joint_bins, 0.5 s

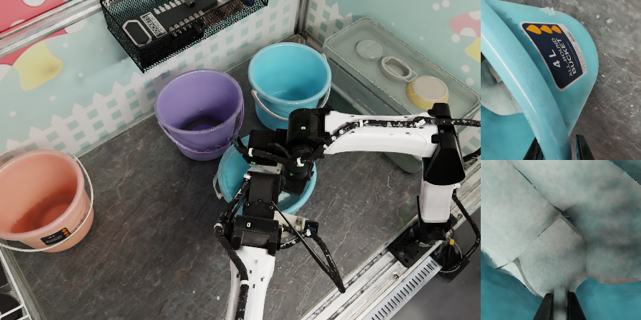R joints 44 109 101 -82 10 15, 276 -79 147, 12 -13 -98, 47 -86 17, 9. L joints -48 82 70 -48 0 91, 247 43 170, 36 -37 -86, -58 63 -52, 19. Camera 7 286 962, 41 -32 -86, -62 -79 0

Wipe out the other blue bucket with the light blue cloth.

116 137 168 100 127 115 0 128 127 127 132 127 127 15
